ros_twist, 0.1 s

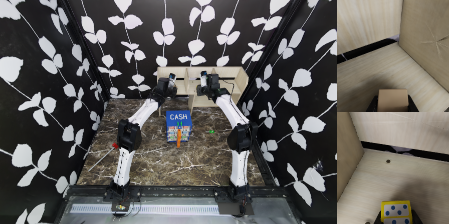R 592 -157 267, 82 20 -54, 24 -97 0, 30. L 587 18 267, 80 -46 -38, -50 -87 0, 29. Camera -134 55 883, 64 0 -77, 1 -100 1

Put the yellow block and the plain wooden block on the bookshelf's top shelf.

right_twist: {linear: {x: -0.009, y: -0.004, z: -0.020}, angular: {x: -0.01, y: 0.04, z: 0.00}}
right_gripper: {position: 0.014}
left_twist: {linear: {x: 0.001, y: 0.005, z: 0.000}, angular: {x: 0.00, y: 0.00, z: 0.00}}
left_gripper: {position: 0.014}
